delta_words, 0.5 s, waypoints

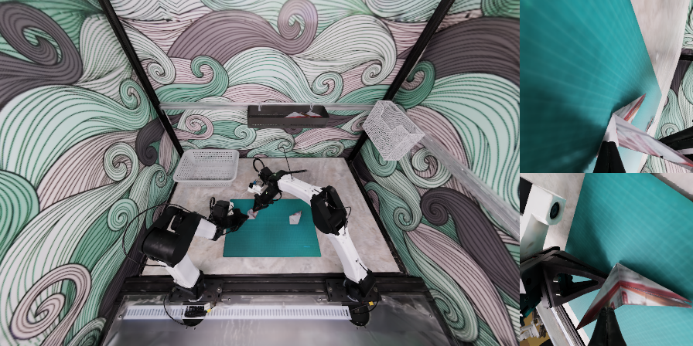R -26 744 386, -58 75 -30, 61 65 46, 0. L -67 783 363, 66 60 45, 50 -80 33, 0. Camera 800, 0 76 65, 100 0 0

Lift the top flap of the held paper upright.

R left 31 up 4 near 28 tipaway 2 cw 1 open 1 L left 2 down 6 near 4 tipnear 1 tipleft 1
